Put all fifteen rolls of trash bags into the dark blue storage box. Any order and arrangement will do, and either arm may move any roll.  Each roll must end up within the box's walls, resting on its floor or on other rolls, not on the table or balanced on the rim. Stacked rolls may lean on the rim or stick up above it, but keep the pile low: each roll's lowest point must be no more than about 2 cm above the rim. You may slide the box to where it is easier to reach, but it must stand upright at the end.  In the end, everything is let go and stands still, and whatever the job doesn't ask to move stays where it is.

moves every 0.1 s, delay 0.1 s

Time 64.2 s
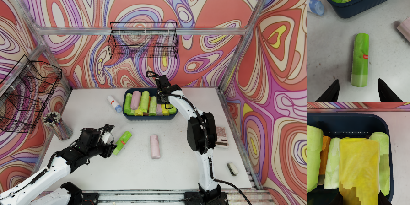C551 R518689406500584555600501498038 L444696339533574559587499451058

R501501501 L500510488497504502500
R501502500 L500510488497504502500
R499502500 L500510488497504502500
L500510489496503502500
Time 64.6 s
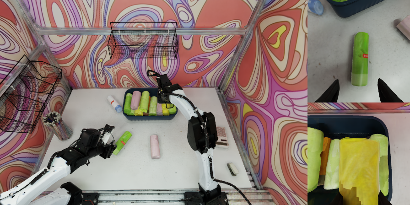C551 R519689406499584554600502499038 L444697339533574559587500450058

L500508492497503501500
L500505495
L500503497
hold
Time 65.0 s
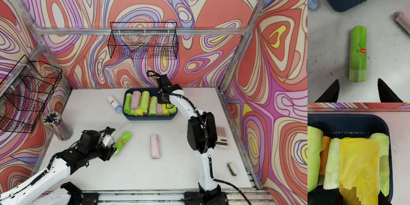C551 R518689406499584554600502499038 L444699336534576555585500448058

hold
hold
hold
R499505510 L510494516504500498505
R497511521500499500490 L519489532508501496505
